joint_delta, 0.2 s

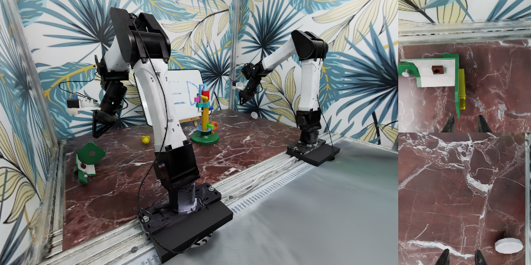R joints -8 98 68 -24 5 -19, 437 -375 123, 56 -16 -81, 9 -96 25, 23. L joints 6 111 88 -58 -30 -80, 387 428 117, 7 52 -85, 100 -7 4, 20. Camera -301 462 349, 77 -53 -36, -57 -82 0

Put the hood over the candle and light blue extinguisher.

R429553508484552378499 L504504513470473490499
